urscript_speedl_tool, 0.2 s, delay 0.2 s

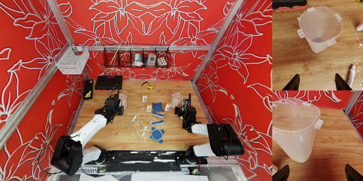R 382 790 486, 13 43 89, 99 -14 -8, 94. L -139 742 444, 9 75 66, 99 -2 -11, 59. Camera 873, 0 76 65, 100 0 0

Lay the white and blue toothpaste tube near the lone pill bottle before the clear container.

speedl(in_tool([0.000, 0.000, 0.000, 0.00, 0.00, 0.00]), a=5) # right
rq_move(0) # right
speedl(in_tool([-0.026, 0.135, 0.100, -0.12, -1.08, 0.74]), a=5) # left
rq_move(118) # left
